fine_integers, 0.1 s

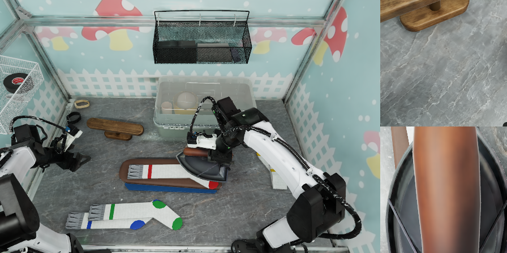R 272 -141 195, 13 31 -94, 98 -20 7, 27. L 358 349 116, 51 -41 -76, -62 -79 1, 90. Camera -114 -30 871, 61 -6 -79, -7 -100 2
27232,-14140,19510,-22719,-18755,-4573,2729,35797,34894,11570,25953,-8967,9597,8982

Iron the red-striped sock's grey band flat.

27191,-8567,18807,-21113,-19362,-3706,0,35790,34894,11562,25956,-8963,9585,8920
